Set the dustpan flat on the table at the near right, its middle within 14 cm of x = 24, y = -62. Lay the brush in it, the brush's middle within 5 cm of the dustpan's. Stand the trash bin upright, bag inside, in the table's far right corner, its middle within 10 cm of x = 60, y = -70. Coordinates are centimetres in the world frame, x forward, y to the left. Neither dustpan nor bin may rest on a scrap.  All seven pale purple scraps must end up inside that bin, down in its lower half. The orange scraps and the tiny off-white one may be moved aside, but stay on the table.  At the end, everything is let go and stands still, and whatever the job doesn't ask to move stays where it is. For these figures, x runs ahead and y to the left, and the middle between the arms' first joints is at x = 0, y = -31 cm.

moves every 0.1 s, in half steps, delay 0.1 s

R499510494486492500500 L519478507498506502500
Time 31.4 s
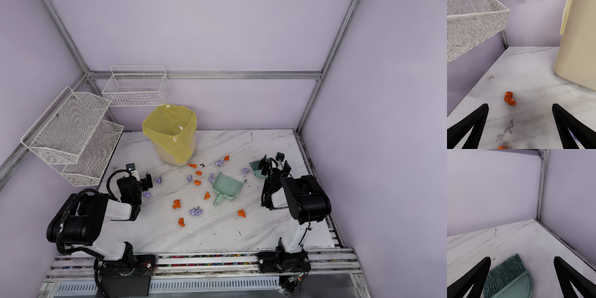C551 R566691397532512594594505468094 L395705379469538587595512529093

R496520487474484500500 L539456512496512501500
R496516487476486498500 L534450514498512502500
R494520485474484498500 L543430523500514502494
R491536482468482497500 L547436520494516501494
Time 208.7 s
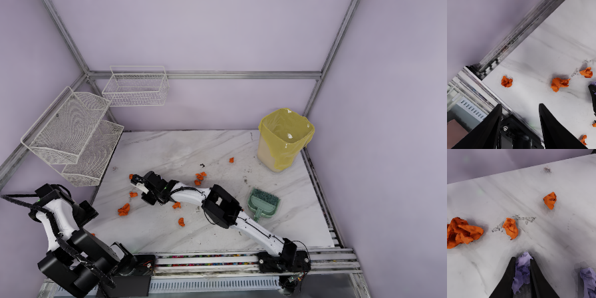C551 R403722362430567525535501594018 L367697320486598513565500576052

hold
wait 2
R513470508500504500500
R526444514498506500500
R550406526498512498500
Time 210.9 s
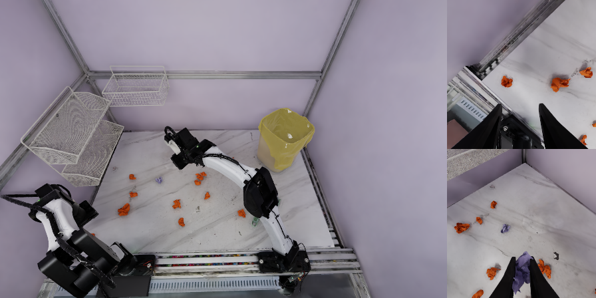C551 R448679385447575539563504577018 L367697320486598513565500576052

R577436512500512500500
R581432515502512502500
R581434511502512502500
R589434514500514500500
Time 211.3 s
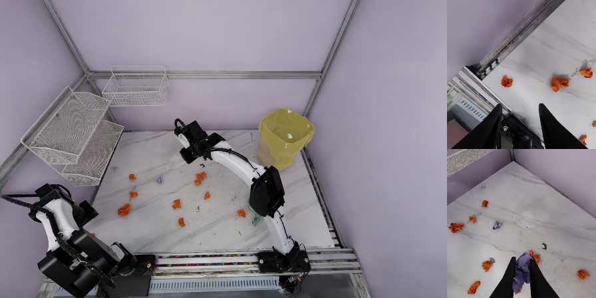C551 R459674390451576542569504572018 L367697320486598513565500576052

R576440508500510500500
R579442511500512500500
R581434511502512500500
R587424514504512503500
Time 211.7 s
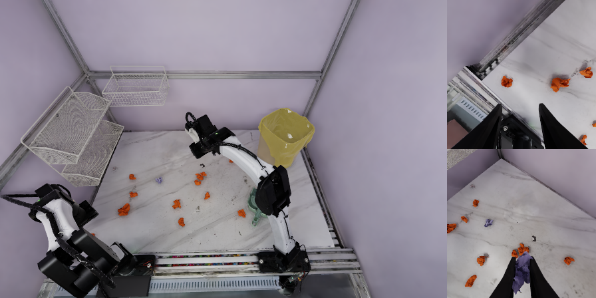C551 R470672394457579543575505566018 L367697320486598513565500576052

R573420510507510505500
R574418508507508505500
R576424506508508503500
R582426509506508503500
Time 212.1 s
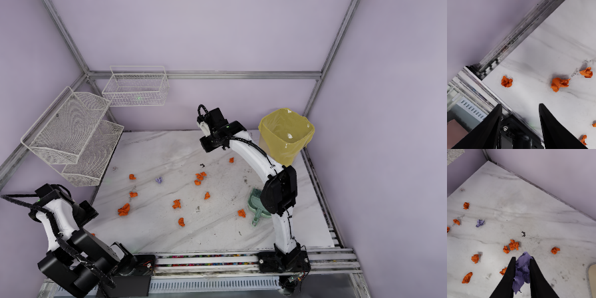C551 R482666398461579547580505560018 L367697320486598513565500576052

R568432503506506503500
R572432504506506503500
R575432502506506503500
R583428503506508503500
